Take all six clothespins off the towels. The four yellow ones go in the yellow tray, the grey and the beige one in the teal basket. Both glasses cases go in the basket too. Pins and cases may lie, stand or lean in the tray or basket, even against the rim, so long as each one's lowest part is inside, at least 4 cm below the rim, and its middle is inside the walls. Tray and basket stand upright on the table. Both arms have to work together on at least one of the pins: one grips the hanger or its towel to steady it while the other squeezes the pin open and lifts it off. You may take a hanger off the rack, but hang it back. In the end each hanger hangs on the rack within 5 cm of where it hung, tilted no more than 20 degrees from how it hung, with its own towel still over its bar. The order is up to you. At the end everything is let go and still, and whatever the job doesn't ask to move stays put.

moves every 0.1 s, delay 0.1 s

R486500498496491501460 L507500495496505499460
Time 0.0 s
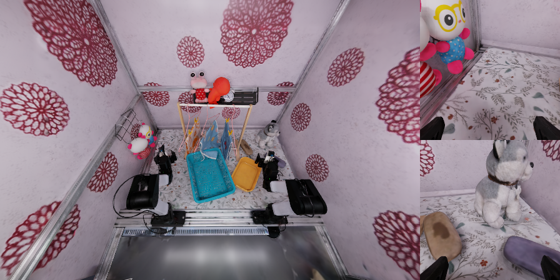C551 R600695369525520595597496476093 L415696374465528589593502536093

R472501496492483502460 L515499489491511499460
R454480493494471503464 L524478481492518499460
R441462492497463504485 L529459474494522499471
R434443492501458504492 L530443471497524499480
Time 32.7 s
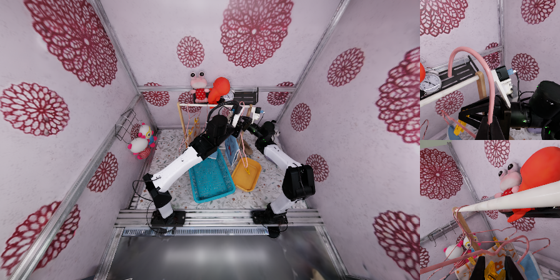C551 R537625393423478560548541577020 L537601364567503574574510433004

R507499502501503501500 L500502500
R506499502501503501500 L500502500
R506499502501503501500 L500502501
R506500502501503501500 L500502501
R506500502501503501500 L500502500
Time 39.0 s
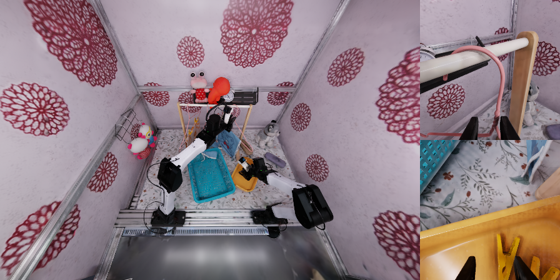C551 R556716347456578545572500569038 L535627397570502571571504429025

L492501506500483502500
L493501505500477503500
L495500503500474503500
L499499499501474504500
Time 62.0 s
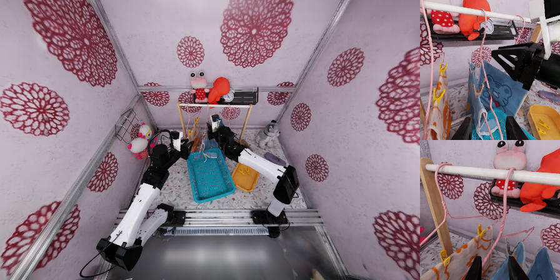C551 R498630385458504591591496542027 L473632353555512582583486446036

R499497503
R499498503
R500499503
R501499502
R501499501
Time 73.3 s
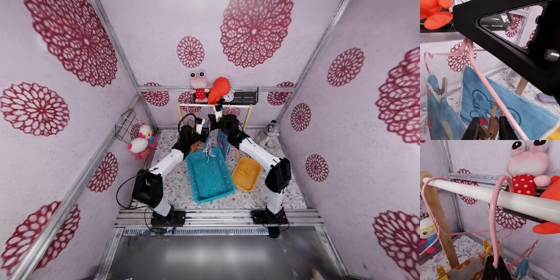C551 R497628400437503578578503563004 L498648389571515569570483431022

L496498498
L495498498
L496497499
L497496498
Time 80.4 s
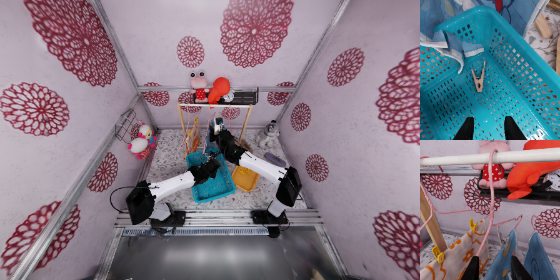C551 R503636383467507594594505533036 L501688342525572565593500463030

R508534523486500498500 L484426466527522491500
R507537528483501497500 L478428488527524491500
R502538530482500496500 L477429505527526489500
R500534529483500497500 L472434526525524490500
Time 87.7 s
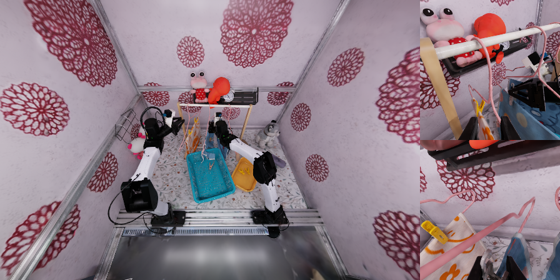C551 R501659416463523590591527530023 L457628391567502575574510434026

R495469483506497505500
R495471487506497505500
R496474489505497504500
R496474489505497504500
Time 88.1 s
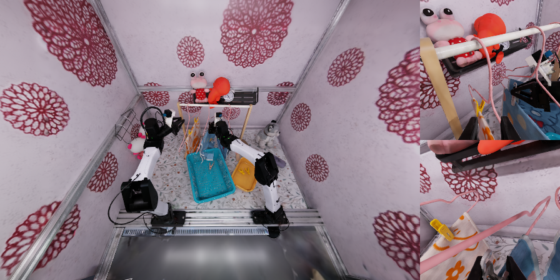C551 R500658414462522590591528531023 L457628391567502575574510434026

R496474489505497504500
R496475490505498504500
R497481493504498503500
R498491496
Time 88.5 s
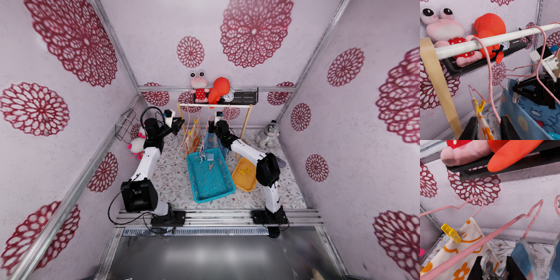C551 R499651412460517590589530534023 L457628391567502575574510434026

R500503500
R501509502
R501508502
R501507502
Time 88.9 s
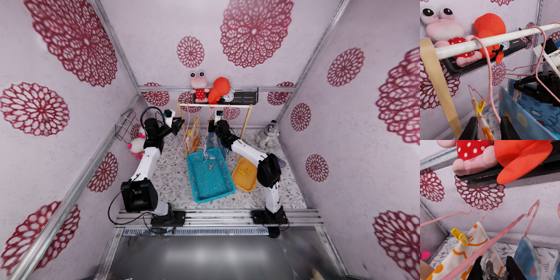C551 R499650411459516590589530535023 L457628391567502575574510434026

R501506502
R501506502
R501506502
R500506502
R500506502
R500506502
R500505502
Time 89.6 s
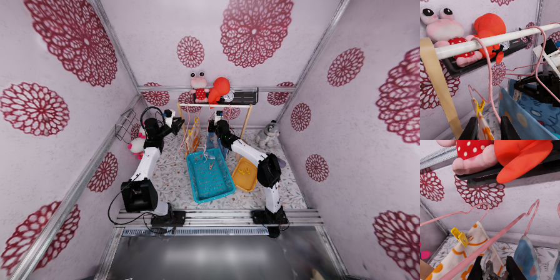C551 R499650411459516590589530535023 L457628391567502575574510434026

R499504501
R499504501
R499503501
R499503501
R503501495 L504500506
R507498488501501501500 L509500513500498500500
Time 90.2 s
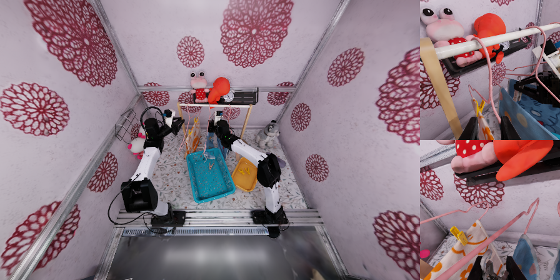C551 R499651411459517590589530535023 L457628391567502575574510434026

R513497480 L514499519
R517487473502501501500 L515498524
R517478467 L512496525
R515475464501501500500 L509496523501497500500
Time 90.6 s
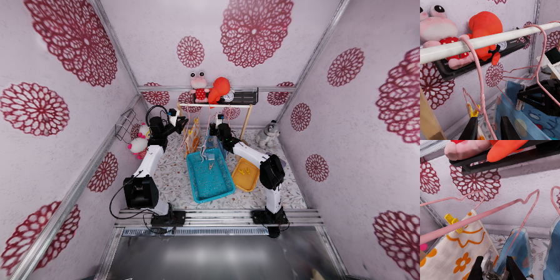C551 R502655407460520589590529534023 L463629394568503573573509432026

R511468457501501500500 L509496521
R510463452501502500500 L508497519501498500500
R511474445498501496500 L505497514
R513488442496500493500 L501497511
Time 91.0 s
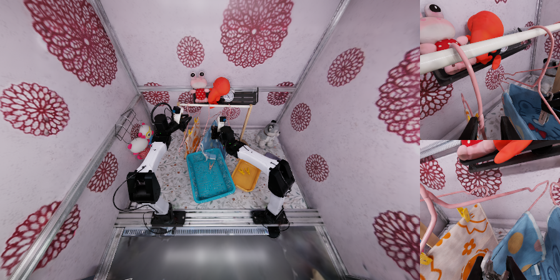C551 R504649393459522589590527534023 L468629399568503573573510432026

R515516440491499487500 L497496508500498500495
R516538440487499482500 L497496507501498500495
R513549439486499480500 L497497507500498500494
R510551437487499481500 L497499507500498500494
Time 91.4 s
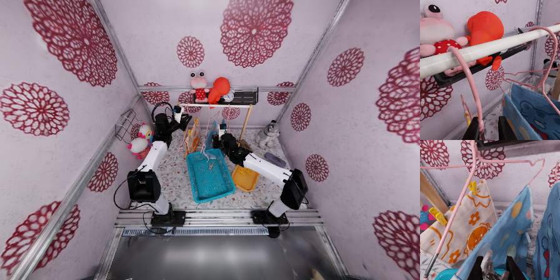C551 R506658374460538583592518535023 L468628400568503573573510432020

R507546436489499483500 L497499506500499500494
R505542436491500486500 L498499504500499500494
R501537437493500488500 L499499502500499500494
R499536438493500490500 L499499501500500500495
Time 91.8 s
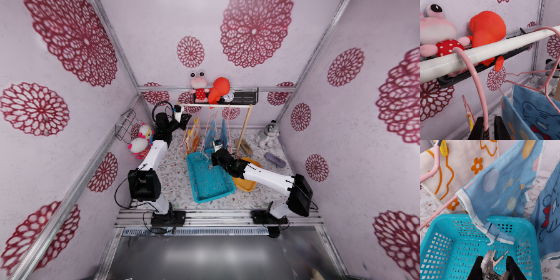C551 R504674355463554576592507539023 L468628401567503574574510433012

R495537445495499492500 L499499500500500500495
R492538453496499494500 L499500500500500500495
R490539474498500496500 L501501499500500500495
R487542490499500498500
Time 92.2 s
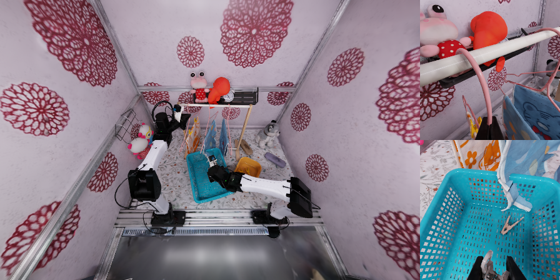C551 R499687336464563569589502546023 L468628401567503574574509433003

R488543508
R487539517502501502500
R487536523503501503500 L500501499500500500507
R487535526503501503500
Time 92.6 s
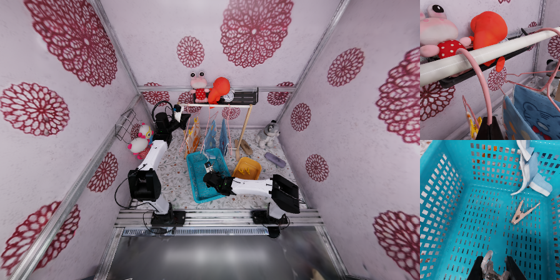C551 R495705337467566567589499546023 L468628401567503574574509433003

R493531522502501501500
R497526516501501500500
R498511509
R499502505
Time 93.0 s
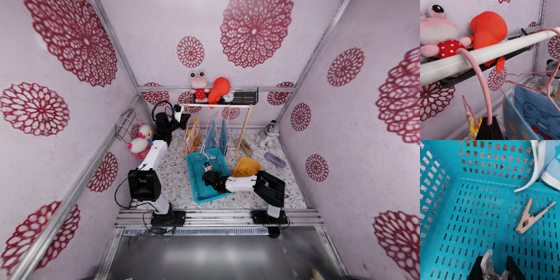C551 R494715343468566568590499544023 L468628401567503574574509433003

R501502502501499499517
R502502501501499499517
R502501501501500499510
R502500501
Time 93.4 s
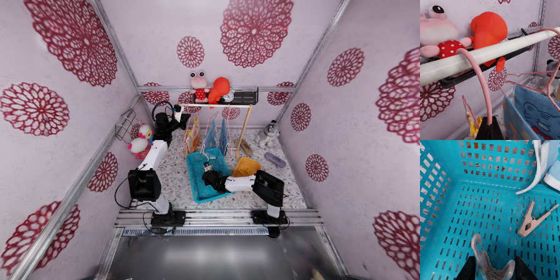C551 R493715343467566567590499545039 L467628401567503574574510433003

R503501501
R503501501
R503501501
hold
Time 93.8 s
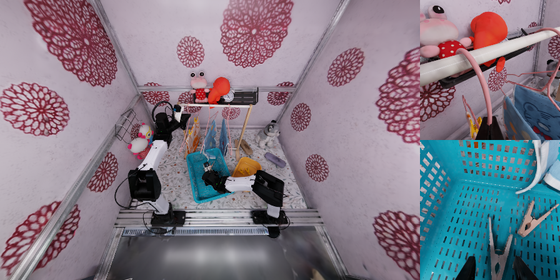C551 R493716343467566567589498545039 L467628401567502575574510433003

hold
hold
hold
R507493495499501498500 L500493499
R514488488498502495500 L500486499
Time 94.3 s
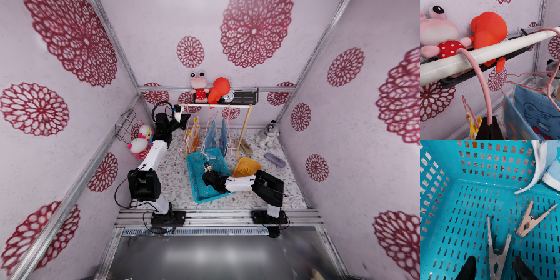C551 R494716343468566568590498544039 L467628401567502575574510434003

R519468479499502496500 L500478498
R521447474500503498500 L500470498
R510424474505503506500 L500464498503501500500
R501416479508505510500 L500462498505501500500
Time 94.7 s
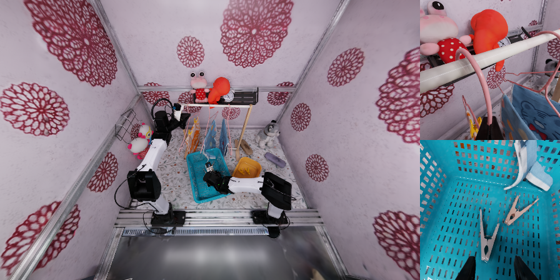C551 R499708338471567568590494543039 L467625401567506574574507433003

R487411491513507517500 L500470499505501500500
R477408500517509522500 L500480501505501500500
R473407505519510525500 L501486502504500500500
R470405508520510527500 L501486502505501500500
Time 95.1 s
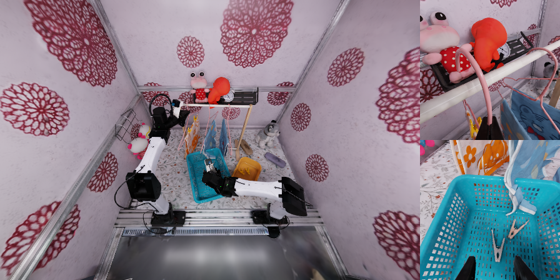C551 R493683336466553578592502539039 L467621400566506574574507433003

R469401508521510529500 L499481495506501500500
R468403508521509529500 L496476488507501500500
R468412506520508526500 L495465482506501500500
R469418504519507524500 L493453476506501500500
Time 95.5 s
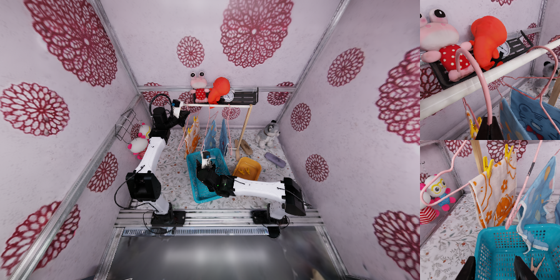C551 R483657339463525589592520533039 L467621400567507574574506433003

R472432505515505520500 L491443469507500500500
R475443505512503516500 L490439464508500500500
R480461510507501511500 L488449454506501500500
R483476514504499507500 L486461448505501500500
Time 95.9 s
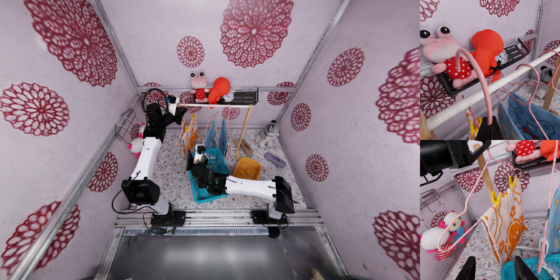C551 R473638342465504594589532532039 L464607391566505575574508434003

R488485517502499504500 L497477443503501500500
R490490519 L511488441
R492490512 L523497448
R492490503501497502500 L527500457
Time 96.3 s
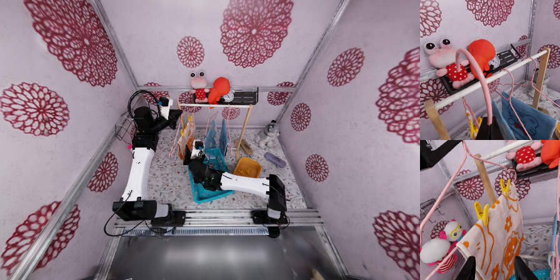C551 R472637349468502595590533529039 L465602372567504574574509433003

R493490497501496502500 L521500471
R493490496501496502500 L513500481
R493491497500496502500 L504498493502496500500
R493491496500496502500 L500497499502497500500
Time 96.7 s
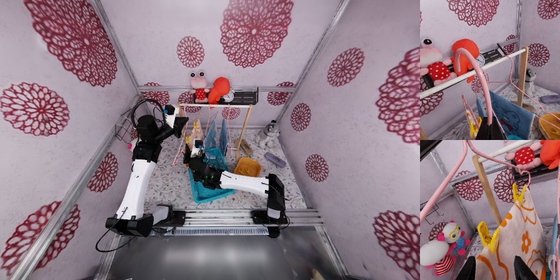C551 R472637349468502595590533529039 L472603364569504572572509431003

R494492497500497502500 L498495501503497500500
R496497498 L498495501503498500500
R498501499 L498494501503498500500
R499503500 L499494500503499500500
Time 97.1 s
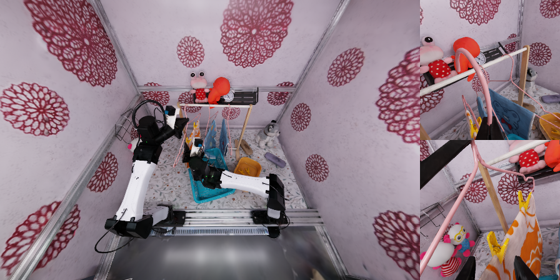C551 R470634349466501594588535532039 L472604364567505574573508432003

R499503500 L499493500503499500500
L500494499
L500494499
L500494499
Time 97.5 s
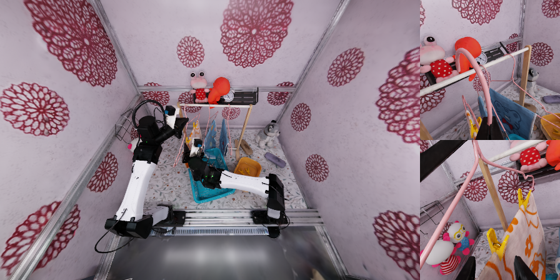C551 R470635349466502594589534532039 L471604364567505574574509433003

L501494498
L501496498
L501497498
L500497499
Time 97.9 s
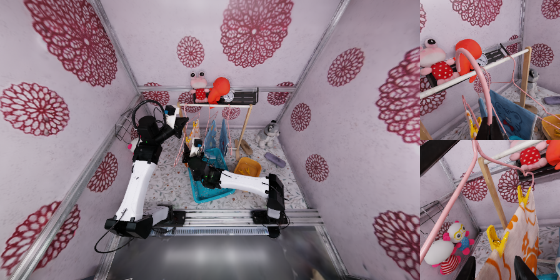C551 R470635349466502594588534532039 L472602364567503574574510433003

hold
hold
hold
hold
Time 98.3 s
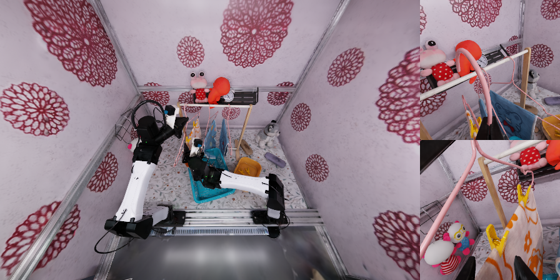C551 R470635349466502594588534532039 L472602364567503574574510433003

hold
hold
hold
hold
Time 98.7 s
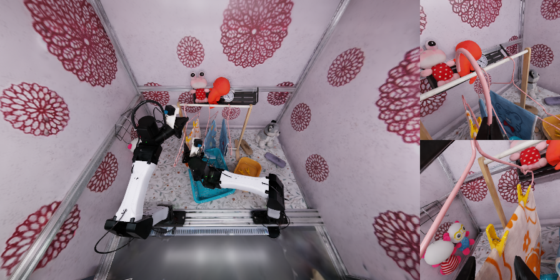C551 R470635349466502594588534532039 L472602364567503574574510433003

hold
L500502501
L500502501
L500502501
L500502501
R501497505499498503500 L500502501
R502496511498496505500 L500502501
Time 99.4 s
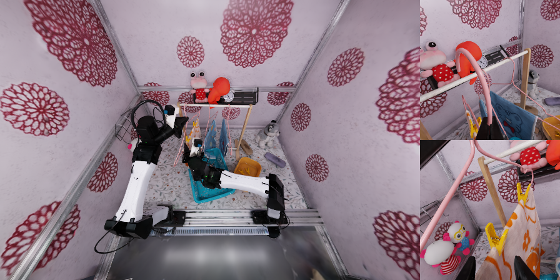C551 R470635349465502594588534532039 L471602364567503574574511433003

R503494515497495507500 L500502501
R504492517496494508500 L500502501
R504493512497496507500 L500502501
R503493505498497505500 L501502500
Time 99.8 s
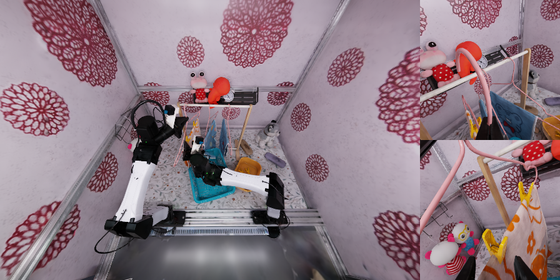C551 R470635353461503592584541535039 L472602364567503574574511433003

R501493506499498503500
R500493510
R498493511
R499499511
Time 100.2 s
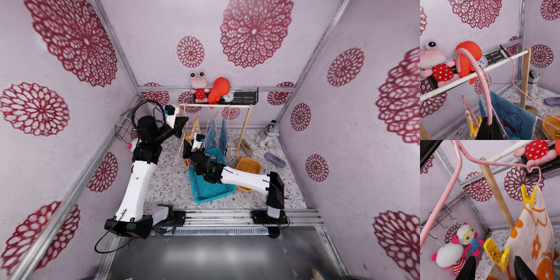C551 R469632354459501591582544536039 L472602364567503574574510433003

R498507511
R497511511499500497500
R496508512
R497506513
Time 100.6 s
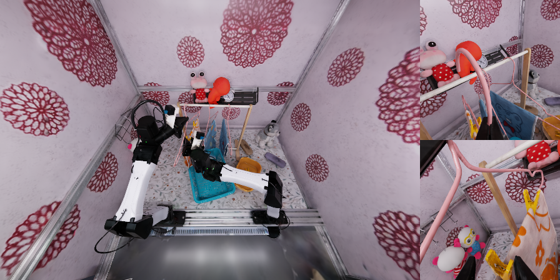C551 R468632356459501591582545536039 L472602364567503574574510433003

R498504511
R499504508499500498477
R500505506499500498477
R499505504499500498486
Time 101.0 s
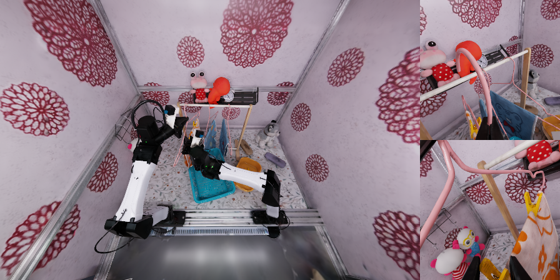C551 R468632359460501591582545536020 L472602364567503574574510433003

R499507503
R499506502
R499506503
R499506502499500498507
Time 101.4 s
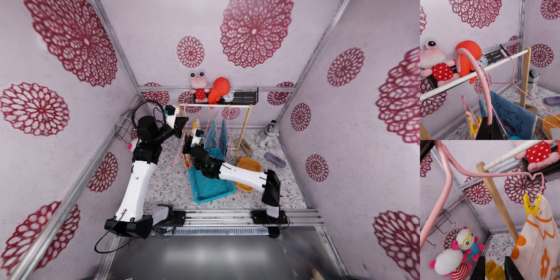C551 R468632359460501591582545536020 L472602364567503574574510433003

R498506501
R499505501
R499504501
R499504501 L500498499
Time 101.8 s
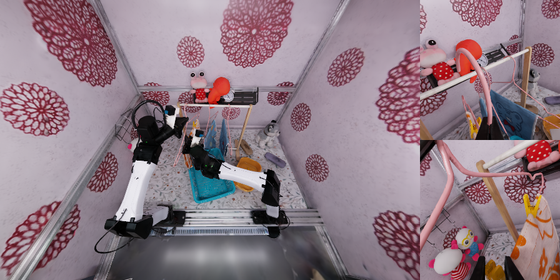C551 R468632359460502591582544536020 L471603364566504575574510434003

R499504501 L500498499
R499504501 L500498499
R500503500 L500498500
R500503500 L500498500
R500503500 L500498499
R500503500 L500498500
R500503500 L500498500
R500503500 L500498500
R500503500 L500498499
R500503500 L500498499
R496498497503492499500 L500498500
R492492494506484498500 L500498500
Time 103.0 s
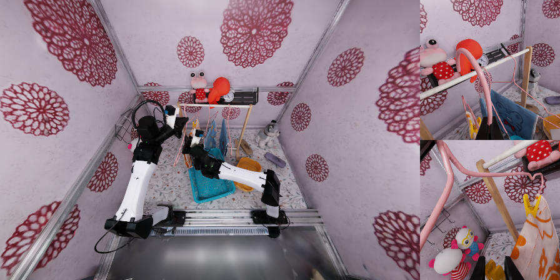C551 R467632359459502591582544536020 L471603364566504575574510434003

R493490493508479497500 L500498499
R496488491509476496500 L501496498
R500486491509479497500 L501496498
R504484492508482497500 L501496498
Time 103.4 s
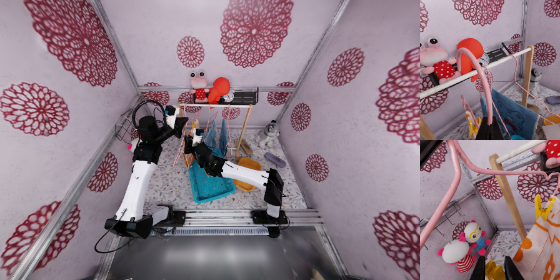C551 R466633360442499582575540553019 L471603365565504575575510434003

R507480493506489498500 L501496498
R511477494504495499500 L501496498
R512471493503499501500 L501497498
R513465493504500502500 L500498499
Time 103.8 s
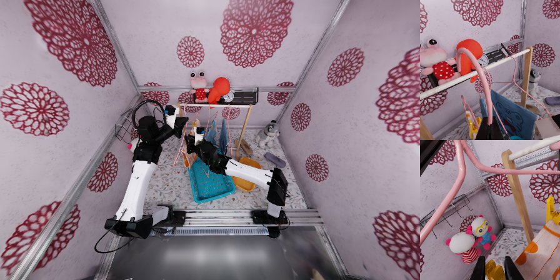C551 R466632360436500577571537560019 L471603364566504575574510434003

R512465494504500503500 L499498499
R512466494504500504500 L499498500
R512466494505500505500
R512466493505501505500
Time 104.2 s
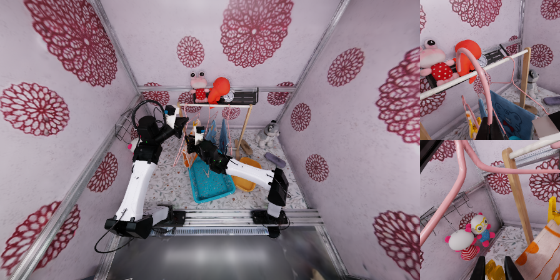C551 R467632360435502576572536560019 L472602364567503574574510433003

R511467494505501506500
R511467494505501505500
R511469495505501505500 L499501501
R509472495504501505500 L499504502
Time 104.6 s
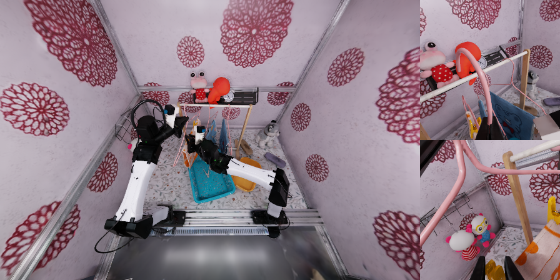C551 R468629359435501576572535560019 L472601363567502574574510433003

R506478497503501505500 L499506502
R503487499502500504500 L499506502
R500497501 L499506502
R499502501 L499506502
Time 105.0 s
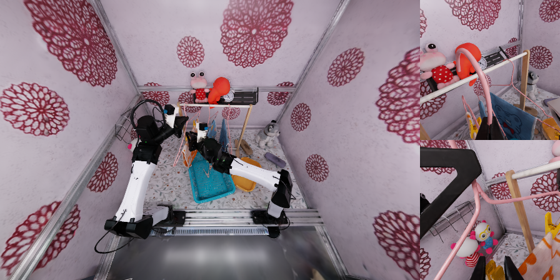C551 R470623358435496576570536561019 L472601363567502574573511433003

R498503501 L499506502
R499505501 L499506502
R499506501 L499506502
R498506501 L499506502
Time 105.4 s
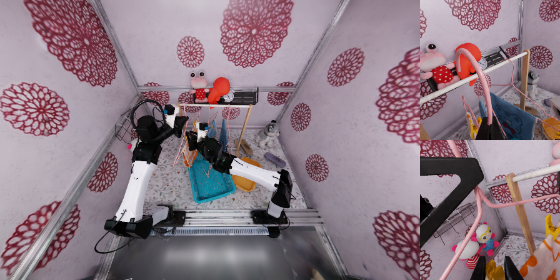C551 R470622358435495576569537562019 L472601363567502574573511433003

R498507501 L500504501
R498507501 L500503501
R498507501
R498507501
